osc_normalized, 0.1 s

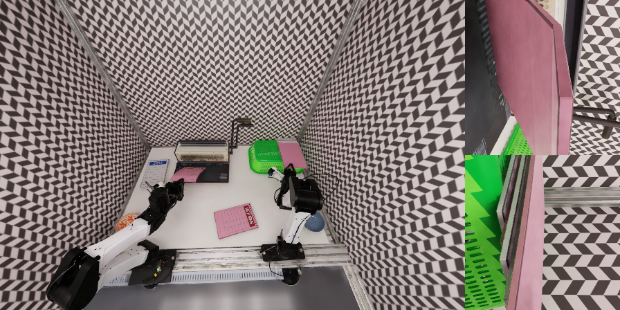R 408 -429 127, 91 -41 -4, 4 -2 100, 35. L 319 184 178, 93 -26 -25, 26 1 97, 2. Camera -126 -61 883, 65 -3 -76, -5 -100 0

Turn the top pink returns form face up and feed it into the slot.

[0.000, 0.000, 0.000, 0.008, -0.007, 0.000, 0.20, -0.057, -0.095, 0.136, -0.019, -0.027, -0.136, 1.00]
